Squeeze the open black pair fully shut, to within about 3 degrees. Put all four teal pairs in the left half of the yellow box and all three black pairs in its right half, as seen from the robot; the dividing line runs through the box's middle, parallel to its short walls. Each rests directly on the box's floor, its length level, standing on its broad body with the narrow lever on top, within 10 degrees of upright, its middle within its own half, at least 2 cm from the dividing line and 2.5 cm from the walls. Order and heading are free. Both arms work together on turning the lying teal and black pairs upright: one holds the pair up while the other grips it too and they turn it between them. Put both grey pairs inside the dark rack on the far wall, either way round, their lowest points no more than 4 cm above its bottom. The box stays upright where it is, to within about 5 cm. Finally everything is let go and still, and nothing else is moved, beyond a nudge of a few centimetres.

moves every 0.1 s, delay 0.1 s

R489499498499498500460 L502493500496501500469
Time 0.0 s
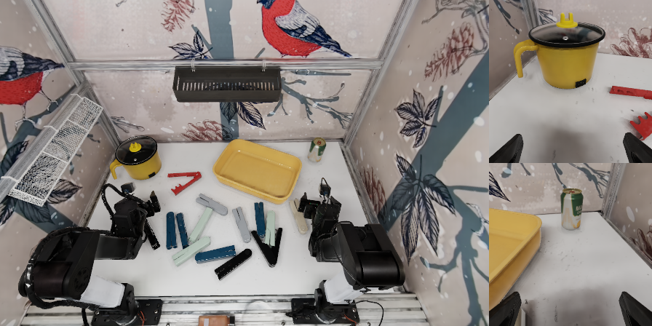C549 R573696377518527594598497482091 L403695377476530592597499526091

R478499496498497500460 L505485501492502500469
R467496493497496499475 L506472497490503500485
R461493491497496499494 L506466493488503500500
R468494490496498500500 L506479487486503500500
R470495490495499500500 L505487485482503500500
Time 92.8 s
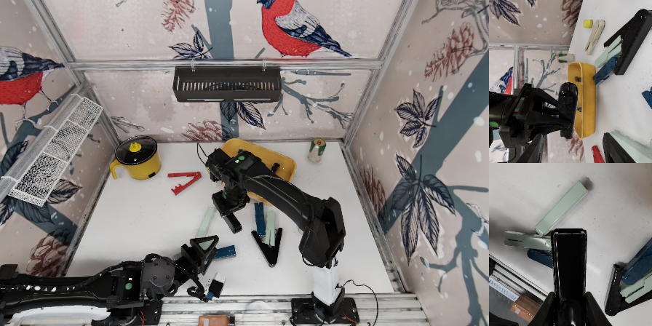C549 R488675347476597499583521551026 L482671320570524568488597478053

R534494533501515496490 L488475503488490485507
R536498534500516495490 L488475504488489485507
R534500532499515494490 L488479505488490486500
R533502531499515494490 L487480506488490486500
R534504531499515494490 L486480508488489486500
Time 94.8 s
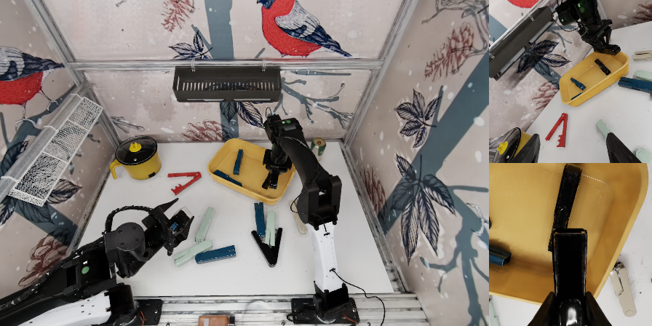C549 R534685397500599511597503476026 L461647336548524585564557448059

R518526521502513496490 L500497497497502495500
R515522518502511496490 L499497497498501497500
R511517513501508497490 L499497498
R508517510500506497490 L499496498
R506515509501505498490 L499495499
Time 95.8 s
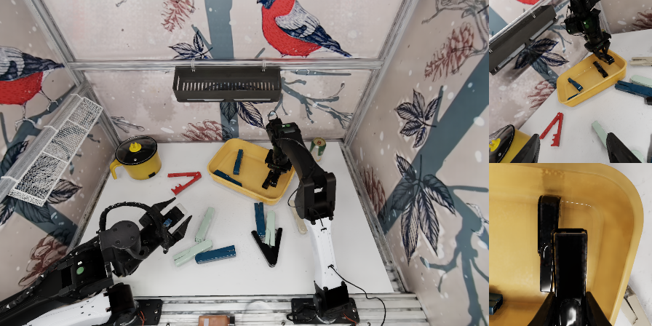C549 R538695405505599514592501461026 L460646336549524583566552446059

R505518503499503497490
R506515502499502497490
R507513501498502497490
R507511501498502498490
R506511501499502498490
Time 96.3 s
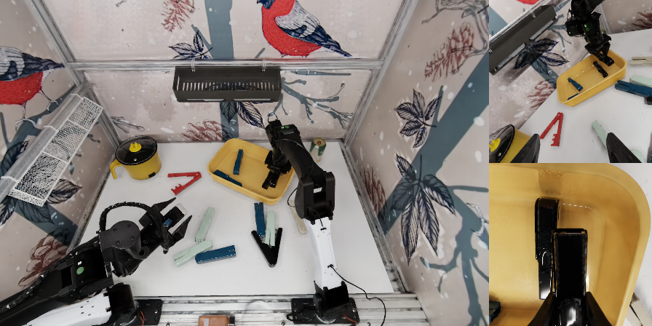C549 R538698406506599514591500459026 L460646336549524583566552446059

R506509501
R505507500
R504504500
R502501500
hold
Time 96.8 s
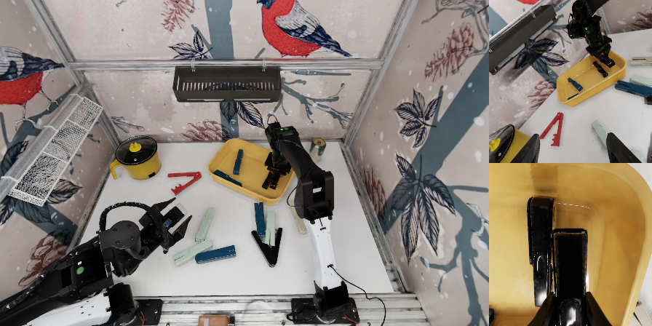C549 R538700406507599513591499459026 L460646336549524583566552446059

hold
hold
hold
hold
hold
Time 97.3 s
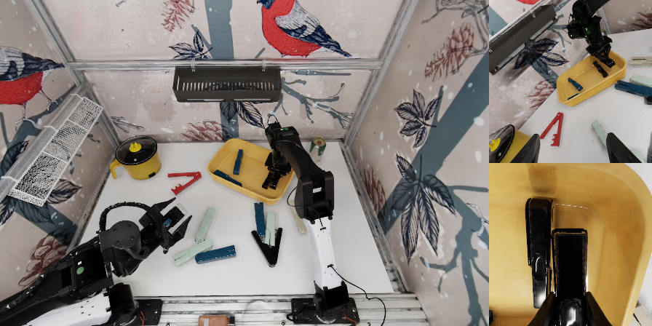C549 R539700406508599513591498458026 L460646336549524583566552446059

hold
R504503497
R507508495
R507513496
R503507502504500501490
R498501509507499502490
R496501510508499502490
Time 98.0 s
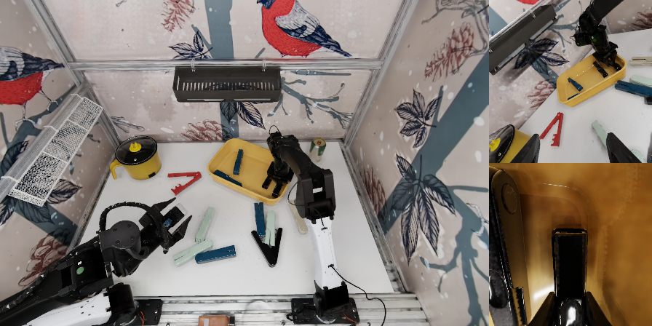C549 R542711402509599506590494457026 L460646336549524583566552446059

R496502509507499502490
R496505506505499501490
R496504505503499501490
R496503502
R497502501
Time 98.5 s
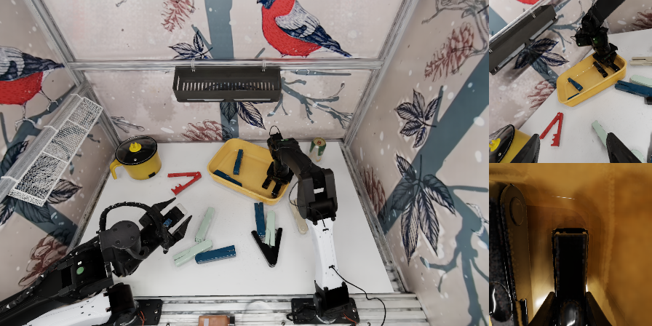C549 R542713404509599511590497457026 L460646336549524583566552446059

R497502501
R497503501501499501514
R496503501501499501510
R497501501501499501507
R498495501
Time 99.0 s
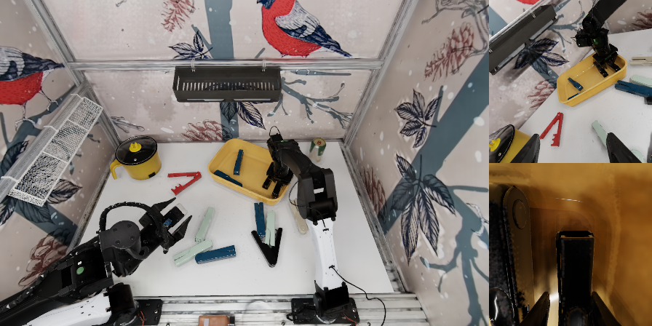C549 R541714404509599513590498457035 L460646336549524583566552446059

R499486499
R499477499
R499464500
R499455500
R500448498
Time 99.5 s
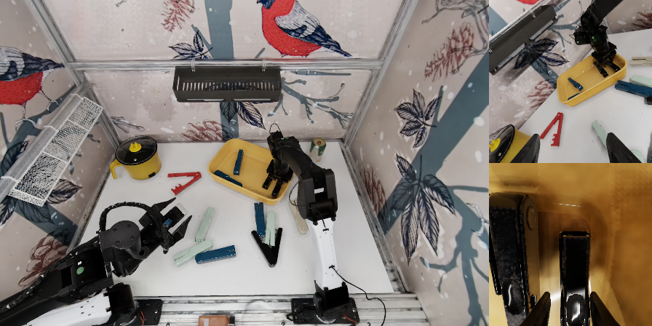C549 R541709406508599514590499457035 L460646336549524583566552446059

R500446494
R493450479498496499500
R486461463496492498500
R483476448496490496516
R480472448501488497516
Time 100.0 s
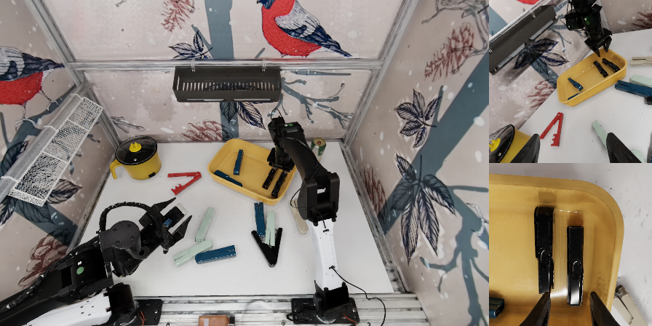C549 R539693403508598516591500459038 L460646336549524583566552446060

R482468454506488498509
R483470465510489499500
R484478467511489499500
R482485467510489499500
R477491469511487499500
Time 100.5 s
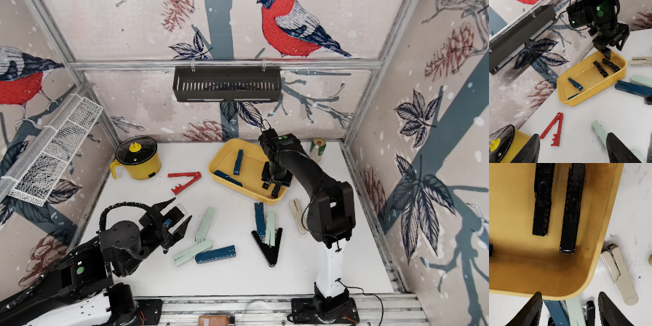C549 R532687380509598518596497473051 L460646336549524583566552446060

R473494473512486500500
R472498476512486500500
R473505486513486500500
R475509495513487500500
R477510502512489501500
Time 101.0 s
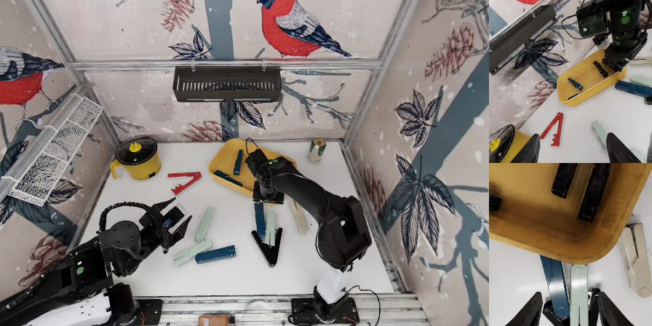C549 R524691368506596526599497488051 L460646336549524583566552446060

R479506505511490501500
R484497507510493502500
R488496506509494502500
R491497504507495502500
R493498502506495501500
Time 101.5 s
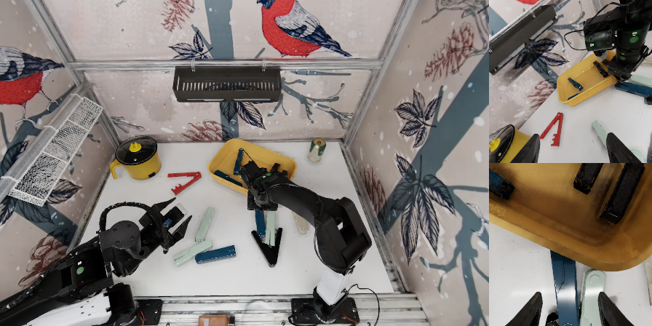C549 R519698368504594533600498496051 L460646336549524583566552446060

R492497502506495501500
R492496502506495501500
R492496502506496501500
R493496501505496501500
R493494502505496501500
